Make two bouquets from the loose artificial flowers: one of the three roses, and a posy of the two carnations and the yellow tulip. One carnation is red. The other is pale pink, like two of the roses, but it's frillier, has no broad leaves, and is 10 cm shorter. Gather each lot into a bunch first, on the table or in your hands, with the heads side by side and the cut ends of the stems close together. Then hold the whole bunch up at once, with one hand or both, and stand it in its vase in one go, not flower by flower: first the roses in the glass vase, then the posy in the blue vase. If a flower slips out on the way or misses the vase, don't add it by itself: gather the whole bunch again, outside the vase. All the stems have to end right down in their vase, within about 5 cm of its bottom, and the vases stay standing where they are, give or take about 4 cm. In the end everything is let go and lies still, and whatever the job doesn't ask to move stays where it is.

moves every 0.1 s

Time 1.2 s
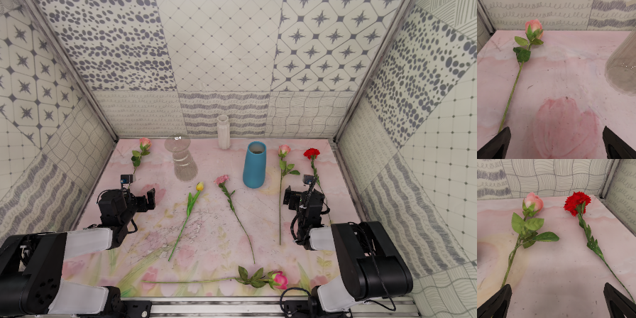C551 R566684361518539590598497482094 L407684359498546589600500502095

L506493498498502501460
L513486496496504503460
L523485492492508505460
L529484491491511507474
L533493485488514509484
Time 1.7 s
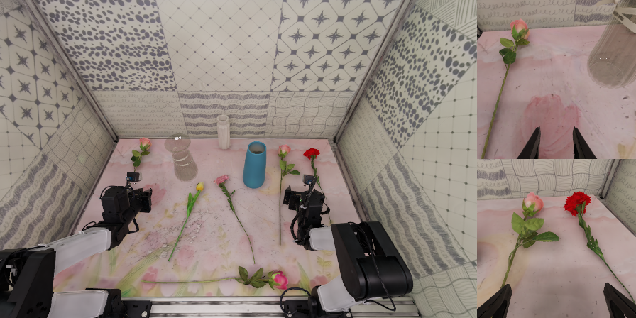C551 R566684361518539590598497482094 L415680357504552586600503493032

L535504478484515511500
L523506482487511509500
L522503481488511510500
L525501479489513511500
L519496485493510509500
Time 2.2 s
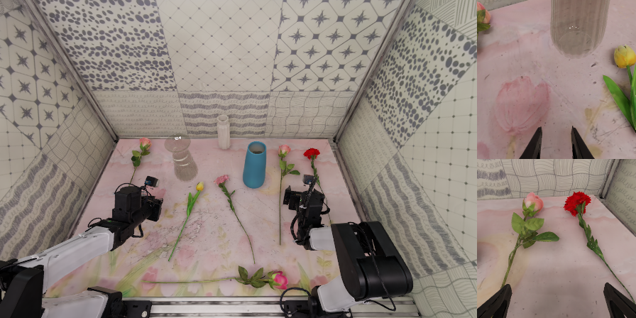C551 R566684361518539590598497482094 L428684348512566574596511474031

L523494483493512509500
L524494479491513510500
L518492484493510508500
L521491480493512508500
L521493476491513509500
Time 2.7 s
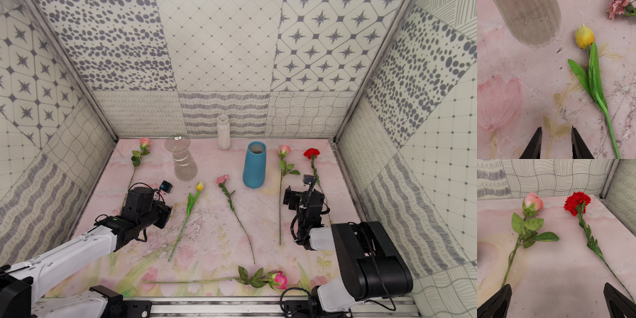C551 R566684361518539590598497482094 L438684341517575563589516457031

L516493481493510508500
L520491478493513508500
L520492474491514509500
L515491479493511507500
L518491475493513508500
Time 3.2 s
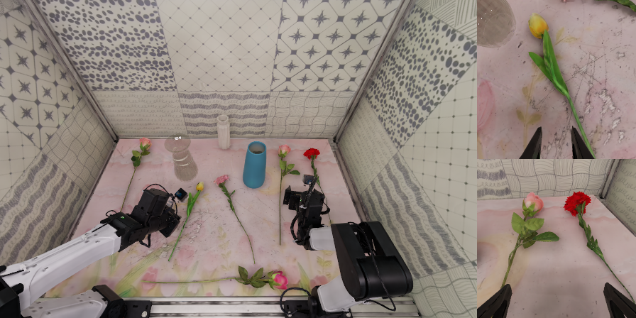C551 R566684361518539590598497482094 L447684332521583551578518439031

L517493471491514509500
L513493477493511508500
L515492474492512508500
L515496469490513510500
L510497476492510509500
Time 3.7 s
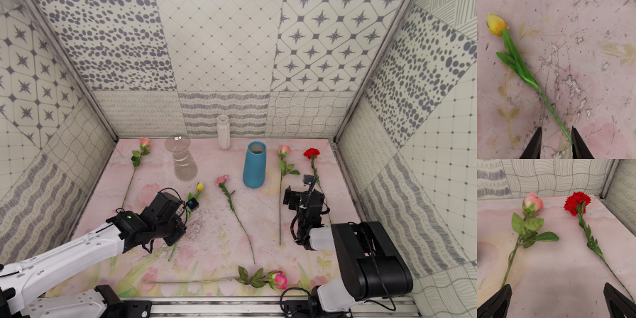C551 R566684361518539590598497482094 L456682321522589539564518425031

L512498472491512510500
L511498468490514511500
L515495462488517512500
L517494458488519512500
L507496470490512510500
